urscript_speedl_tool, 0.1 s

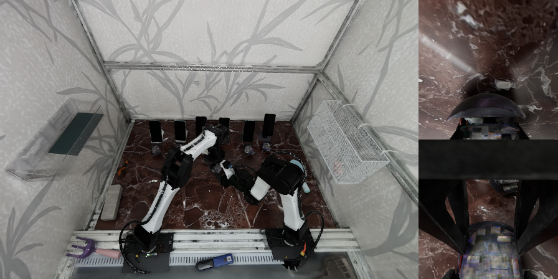R 76 832 455, -67 31 68, 71 0 70, 57. L 56 813 479, 12 99 -12, 72 -1 70, 43. Camera 854, 2 78 63, 100 -3 0

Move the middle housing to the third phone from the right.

speedl(in_tool([-0.002, -0.001, -0.004, 0.00, 0.00, 0.00]), a=5) # right
rq_move(115) # right
speedl(in_tool([0.002, 0.003, 0.000, 0.00, 0.00, 0.00]), a=5) # left
rq_move(154) # left
